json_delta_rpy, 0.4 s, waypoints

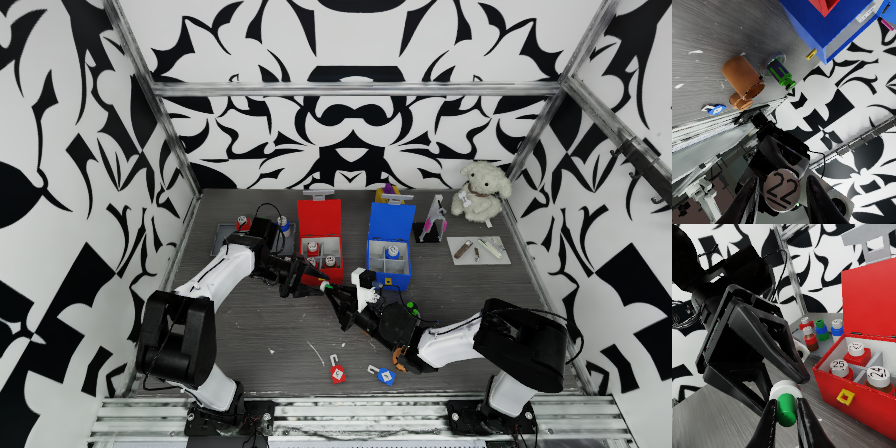R 245 71 176, 65 76 0, 71 -61 -35, 13. L 261 97 175, -12 -90 -42, 68 -38 63, 33. Camera -128 72 892, 63 -1 -78, -1 -100 1

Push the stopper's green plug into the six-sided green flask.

{"right": {"position": {"x": -0.1, "y": 0.0, "z": -0.1}, "rotation": {"roll": -0.1, "pitch": 0.0, "yaw": 0.0}, "grip": 0.09}, "left": {"position": {"x": -0.3, "y": -0.5, "z": -0.6}, "rotation": {"roll": 0.0, "pitch": -0.3, "yaw": -0.1}, "grip": 0.31}}
